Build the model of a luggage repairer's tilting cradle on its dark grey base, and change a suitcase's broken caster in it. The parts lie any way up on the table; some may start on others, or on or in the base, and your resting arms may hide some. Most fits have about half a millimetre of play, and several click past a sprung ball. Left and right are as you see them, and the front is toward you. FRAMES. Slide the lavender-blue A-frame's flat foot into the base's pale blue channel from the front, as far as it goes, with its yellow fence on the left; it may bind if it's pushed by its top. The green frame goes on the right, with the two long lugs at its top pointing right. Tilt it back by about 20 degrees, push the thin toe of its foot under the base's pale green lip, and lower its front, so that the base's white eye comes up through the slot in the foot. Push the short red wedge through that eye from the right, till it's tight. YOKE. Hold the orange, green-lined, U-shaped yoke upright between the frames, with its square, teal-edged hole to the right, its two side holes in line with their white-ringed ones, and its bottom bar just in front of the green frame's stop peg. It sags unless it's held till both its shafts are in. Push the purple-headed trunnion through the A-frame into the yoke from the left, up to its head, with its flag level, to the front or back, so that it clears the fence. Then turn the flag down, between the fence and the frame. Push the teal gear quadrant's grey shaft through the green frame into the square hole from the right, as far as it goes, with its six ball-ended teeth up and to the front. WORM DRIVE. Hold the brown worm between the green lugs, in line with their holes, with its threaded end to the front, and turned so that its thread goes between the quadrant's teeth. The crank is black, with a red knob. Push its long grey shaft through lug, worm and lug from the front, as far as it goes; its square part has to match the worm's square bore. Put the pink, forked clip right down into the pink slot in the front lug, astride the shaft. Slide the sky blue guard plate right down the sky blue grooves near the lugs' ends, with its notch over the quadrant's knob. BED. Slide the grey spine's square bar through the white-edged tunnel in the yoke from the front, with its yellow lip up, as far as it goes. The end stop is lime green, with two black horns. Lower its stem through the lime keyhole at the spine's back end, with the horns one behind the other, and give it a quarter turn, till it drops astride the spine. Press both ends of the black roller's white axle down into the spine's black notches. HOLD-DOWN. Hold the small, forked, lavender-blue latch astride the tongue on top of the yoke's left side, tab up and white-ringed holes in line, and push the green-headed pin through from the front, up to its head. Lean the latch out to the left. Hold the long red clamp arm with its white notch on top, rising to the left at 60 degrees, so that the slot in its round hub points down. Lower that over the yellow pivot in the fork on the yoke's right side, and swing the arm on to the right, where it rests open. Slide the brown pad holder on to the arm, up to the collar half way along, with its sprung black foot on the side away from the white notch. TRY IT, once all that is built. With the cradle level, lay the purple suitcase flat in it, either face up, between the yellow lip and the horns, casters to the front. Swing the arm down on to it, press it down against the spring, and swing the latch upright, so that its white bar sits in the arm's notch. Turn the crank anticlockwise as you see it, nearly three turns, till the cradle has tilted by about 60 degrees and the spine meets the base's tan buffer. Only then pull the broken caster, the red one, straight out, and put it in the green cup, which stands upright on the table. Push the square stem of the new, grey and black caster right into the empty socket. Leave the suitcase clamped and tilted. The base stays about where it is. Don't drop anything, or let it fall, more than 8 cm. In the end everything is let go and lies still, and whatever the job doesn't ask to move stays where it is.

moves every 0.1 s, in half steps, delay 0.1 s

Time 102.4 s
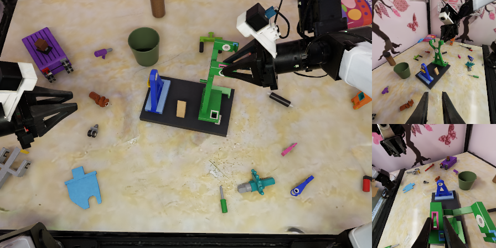C566 R523630337408538509519523595020 L454624312585527545547501412022

R517530524482508488490
R517530522484508488490
R517530522486508488490
R514532518490508487490
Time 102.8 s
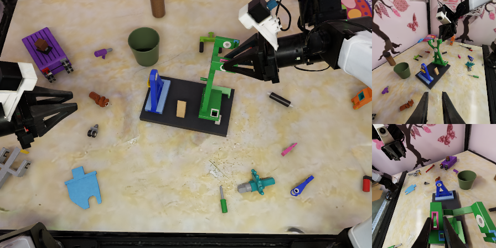C566 R523629340407537507518529594020 L454624312585527545547501412022

R514532514492508485490
R514532512494508485490
R514532512494508485490
R514532512494508485490
R514532512494508485490
R514532512494508485490
R514532512494508485490
R511530507504508483490
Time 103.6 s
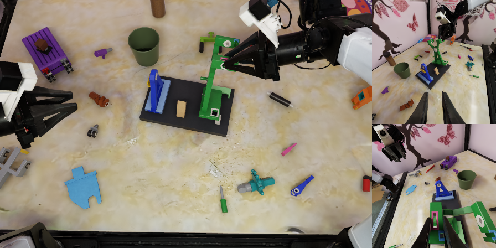C566 R524629341407536506518531593020 L454624312585527545547501412022

R508530501512508484490
R507532495518508482490
R507532495520510481490
R505532495520510479490
R504532498518512480490
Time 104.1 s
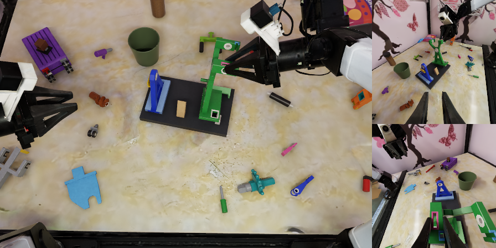C566 R524630338407536508518524595020 L454624312585527545547501412022

R504530503514512480490
R505530505510512481490
R505530505508512481490
R504532503508512483490
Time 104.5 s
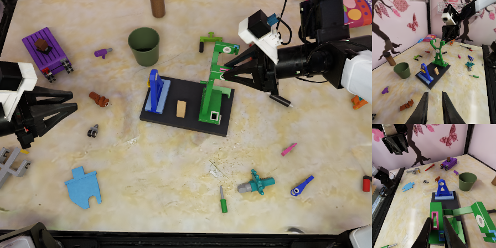C566 R523630335408537511518518597020 L454624312585527545547501412022

R504532501506512483490
R507530505504510483490
R507530507500510484490
R505530507500510484490
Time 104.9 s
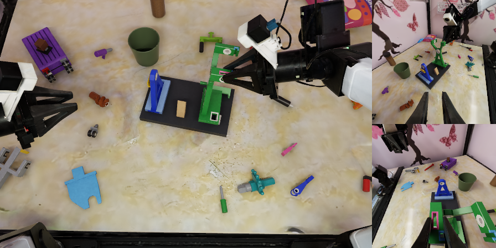C566 R523631334408537513519515597020 L454624312585527545547501412022

R505530507500510484490
R507530507502508484490
R507530507502508484490
R507530507502508484490
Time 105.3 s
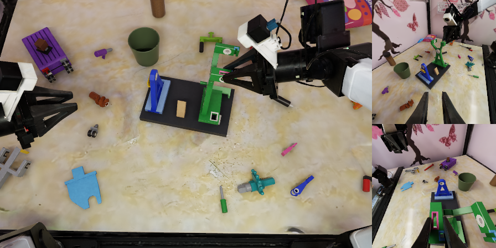C566 R523631334408537513520515597020 L454624312585527545547501412022

R505530507502508484490
R504530503508510483490
R502532502516510482490
R501534496520510479490
R501538496520510479490
R501542494520510479490
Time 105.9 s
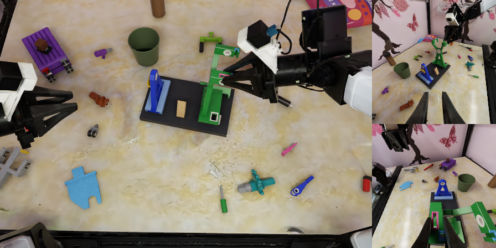C566 R523630332408537515520509597020 L454624312585527545547501412022

R501546494518510480490
R502546500512510480490
R504552503505510479490
R505556505499510480490
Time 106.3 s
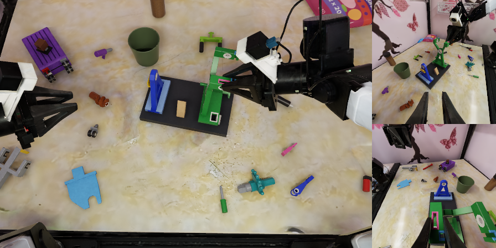C566 R522630329409537519521502598020 L454624312585527545547501412022

R507560505497510478490
R509566505495510476490
R510572503493512475490
R510572503491512475490
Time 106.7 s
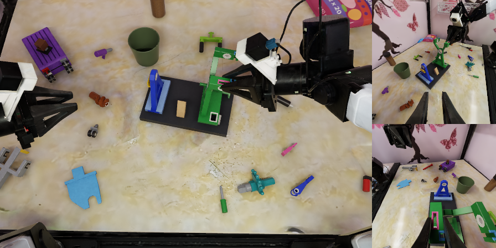C566 R522630328409536519521501598020 L454624312585527545547501412022

R510572503491512475490
R510572503491512475490
R510572503491512475490
R510572503491512475490
R510572503491512477490
R512572502491512477490
R512572502491510475490
R511572505491510475490
R511572505491512475490
R513570506487510477490
R515566510483510478490
R516562514481510480490
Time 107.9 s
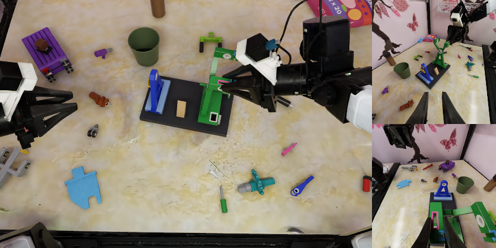C566 R522630328409536519521501598020 L454624312585527545547501412022

R516556516479510480490
R516556518480510482490
R516554518480510482490
R518550518482508484490
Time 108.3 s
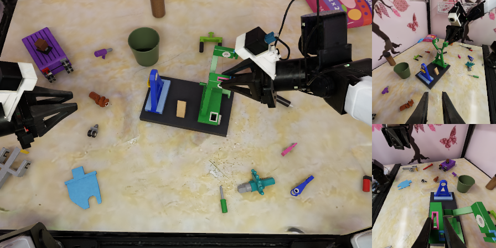C566 R522630330409537517521506598020 L454624312585527545547501412022

R516548518482508484490
R517544520482508484490
R516540518484508486490
R516538518484508486490
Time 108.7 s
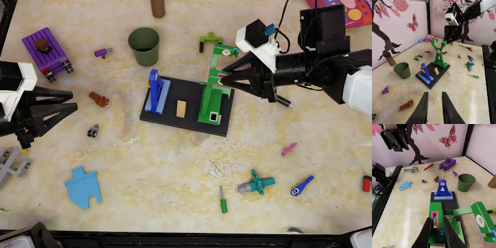C566 R522631333408537515520512597020 L454624312585527545547501412022

R516534518486508488490
R517532520484508488490
R517530520484508488490
R517528522482508488490
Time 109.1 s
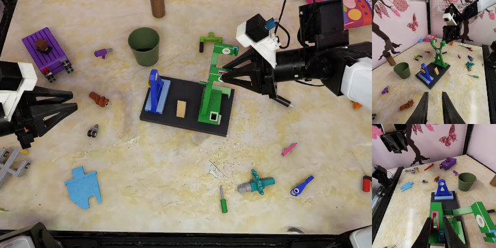C566 R522631334408537512520516597020 L454624312585527545547501412022

R517528522480508488490
R517528524478508489490
R517530524478508489490
R517530524478508489490
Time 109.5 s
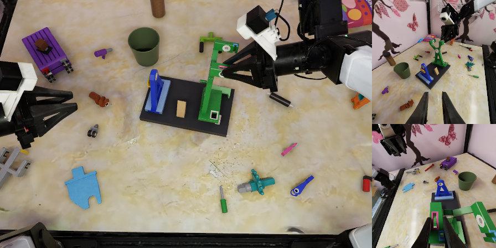C566 R523630337408537510519522596020 L454624312585527545547501412022

R517530522480508488490
R517530522482508488490
R517530522484508488490
R517530522486508488490
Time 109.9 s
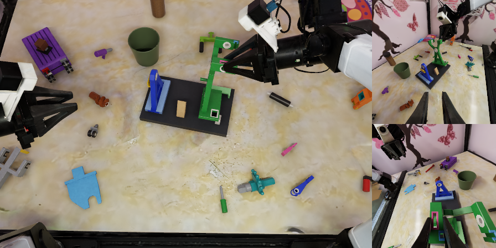C566 R523629340407537507519528594020 L454624312585527545547501412022

R516530518490508487490
R514532514492508487490
R514532512494508487490
R514532512494508485490
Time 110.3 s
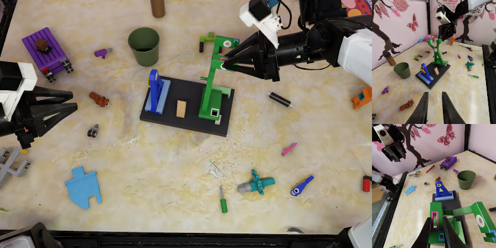C566 R524629341407536506518531593020 L454624312585527545547501412022

R514532512494508485490
R514532512494508485490
R514532512494508485490
R514532512494508485490
R509522509492508485490
R505512505490508485490
R501502504492508485490
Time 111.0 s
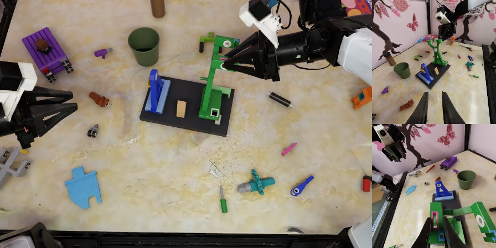C566 R524629341407536506518531593020 L454624312585527545547501412022

R501492504492508487490
R504488499496508488490
R505486493499506492490
R504476499510504497490
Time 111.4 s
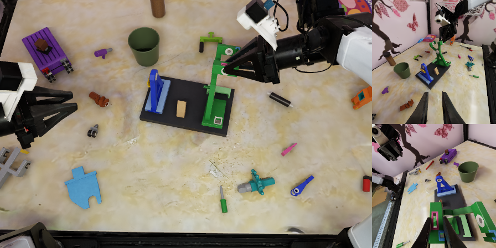C566 R524632339409541505523539589020 L454624312585527545547501412022

R505480495510502497490
R506486497510502497490
R506490499510502497490
R504496501510502497490
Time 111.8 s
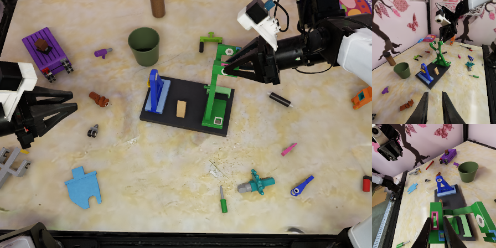C566 R524632339409541505523539589020 L454624312585527545547501412022

R504502503510502497490
R504508503510502497490
R505514505511502495490
R502514504511502493490
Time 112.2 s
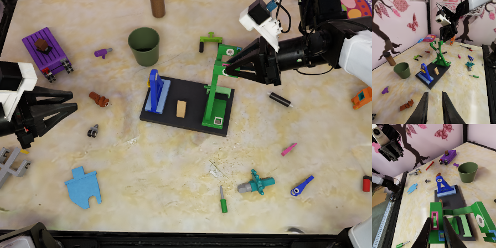C566 R525632339408540506523538590020 L454624312585527545547501412022

R501514506511502493490
R501514506509502491490
R501514506509502491490
R501514506509500491490
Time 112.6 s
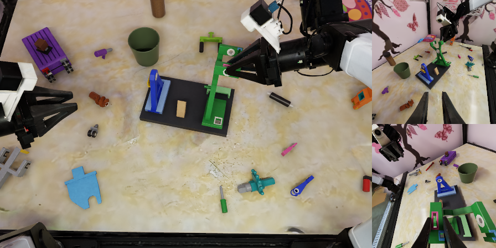C566 R525632338408539507523538590020 L454624312585527545547501412022

R501512506509500491490
R501514506509502491490
R501514506509502491490
R501514506509502491490
R501510506505500491490
R499506506501500492490
R499500506499500494490
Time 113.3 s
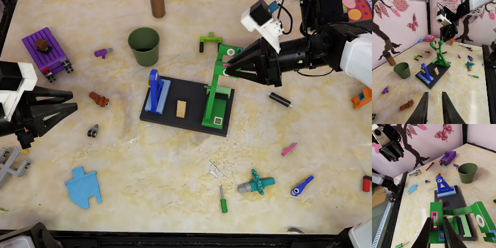C566 R525632338408539507523538590020 L454624312585527545547501412022

R499496508
R497492508499498496490
R497488510
R497486508
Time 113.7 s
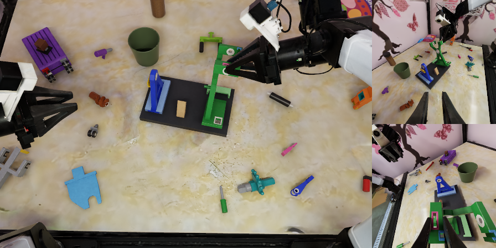C566 R525632339408540505523540589020 L454624312585527545547501412022

R499486504
R498486502506500497490
R498486502506500497490
R499486504506500497490
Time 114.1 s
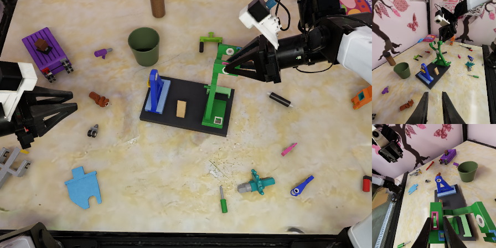C566 R525632340408540505523541588020 L454624312585527545547501412022

R498486502506500497490
R498486502506500497490
R499488504508500499490
R499488504508498499490
R499488504508498499490
